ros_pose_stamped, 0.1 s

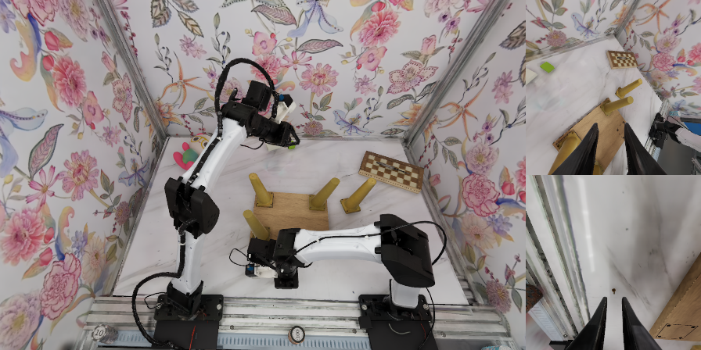R 79 17 43, 0 -4 -100, 100 0 0, 21. L 418 -8 299, 24 -73 -64, -63 -62 47, 34. Camera -148 75 858, 61 1 -79, 0 -100 -1
right_pose: {position: {x: 0.0793, y: 0.0172, z: 0.0432}, orientation: {x: 0.709, y: 0.705, z: -0.012, w: 0.014}}
right_gripper: {position: 0.0205}
left_pose: {position: {x: 0.4182, y: -0.0078, z: 0.2994}, orientation: {x: 0.866, y: -0.268, z: 0.243, w: 0.346}}
left_gripper: {position: 0.0344}

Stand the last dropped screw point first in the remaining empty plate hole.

right_pose: {position: {x: 0.0825, y: 0.0170, z: 0.0389}, orientation: {x: 0.708, y: 0.706, z: -0.010, w: 0.022}}
right_gripper: {position: 0.0208}
left_pose: {position: {x: 0.4182, y: -0.0078, z: 0.2995}, orientation: {x: 0.866, y: -0.268, z: 0.244, w: 0.345}}
left_gripper: {position: 0.0336}
